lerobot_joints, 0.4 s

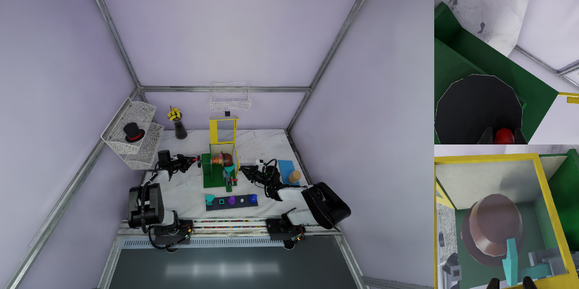R joints 24 81 16 51 -26 85, 293 -88 130, 61 76 -22, -16 -15 -97, 16. L joints 9 82 38 4 58 -84, 346 213 153, 53 -78 -34, 58 4 82, 16. Camera -126 80 892, 62 -2 -78, -2 -100 1
{"right_j1.pos": 24.1, "right_j2.pos": 81.1, "right_j3.pos": 16.2, "right_j4.pos": 51.2, "right_j5.pos": -26.1, "right_j6.pos": 85.2, "right_grip.pos": 17, "left_j1.pos": 9.0, "left_j2.pos": 82.0, "left_j3.pos": 38.5, "left_j4.pos": 3.6, "left_j5.pos": 57.7, "left_j6.pos": -84.0, "left_grip.pos": 17}

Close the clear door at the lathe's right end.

{"right_j1.pos": 24.6, "right_j2.pos": 80.5, "right_j3.pos": 15.8, "right_j4.pos": 51.2, "right_j5.pos": -28.2, "right_j6.pos": 83.3, "right_grip.pos": 10, "left_j1.pos": 9.3, "left_j2.pos": 81.1, "left_j3.pos": 37.1, "left_j4.pos": 4.4, "left_j5.pos": 58.7, "left_j6.pos": -84.0, "left_grip.pos": 1}
